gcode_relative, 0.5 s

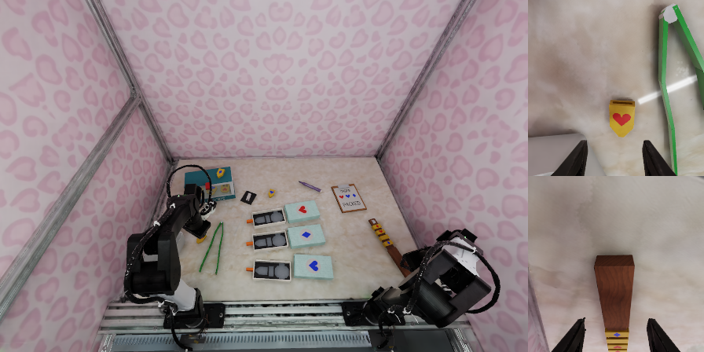R 153 -473 59, 20 5 -98, -26 97 0, 52. L 284 332 60, 7 9 -99, -50 -86 -11, 48. Camera -112 66 893, 64 0 -77, -1 -100 0

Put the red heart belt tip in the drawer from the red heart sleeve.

T1 G91 G1 X0.0 Y0.0 Z0.0 A0.0 B0.0 C0.0 S51.3
T2 G91 G1 X-0.1 Y1.3 Z-11.1 A-5.0 B-0.3 C-0.6 S48.6
